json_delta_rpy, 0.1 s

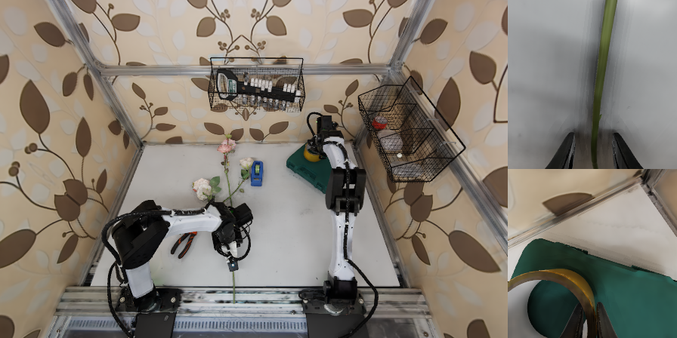R 600 -361 101, 51 -24 -82, -46 -89 -3, 11. L 186 51 18, 0 1 -100, -28 96 1, 32. Camera -139 -61 899, 62 2 -78, 1 -100 -2

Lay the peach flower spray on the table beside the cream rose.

{"right": {"grip": 0.00}, "left": {"grip": 0.36}}
